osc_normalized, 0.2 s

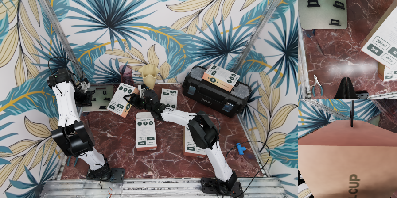R 392 240 178, 36 91 -21, 28 -32 -90, 56. L 290 421 244, 26 -13 -96, 12 -98 17, 1. Camera -135 55 883, 61 6 -79, 10 -100 0

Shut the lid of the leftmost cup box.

[-0.024, -0.113, 0.203, 0.071, 0.138, -0.087, -0.21, 0.002, 0.001, -0.001, 0.000, 0.000, 0.000, 0.97]
